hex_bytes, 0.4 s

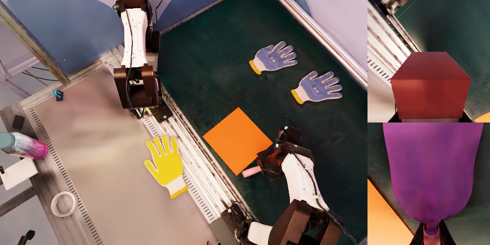R 299 881 95, -4 100 -2, 36 -1 -93, 20. L -131 754 507, 3 100 6, 100 -3 -1, 50. Camera 898, 0 96 29, 100 0 0

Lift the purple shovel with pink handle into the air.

7F47F05BF8068057FFFFF796A6D7FB7F97FA921A2B
